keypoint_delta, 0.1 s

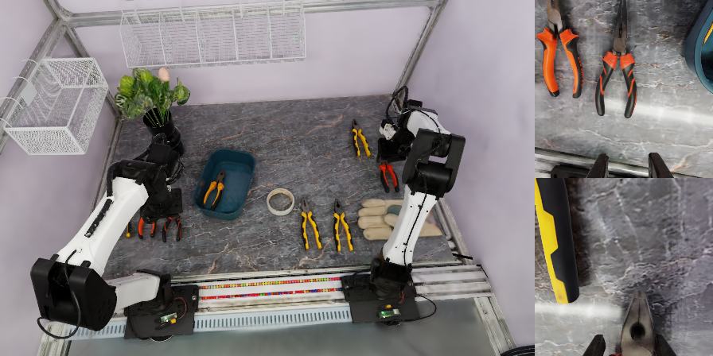R 398 876 623, -12 99 12, 99 11 5, 32. L -285 758 364, -10 99 12, 98 8 20, 25. Camera 898, -1 85 53, 100 1 0

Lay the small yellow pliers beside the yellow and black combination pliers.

R490448496502499503493499502 L500500500495499499504500500
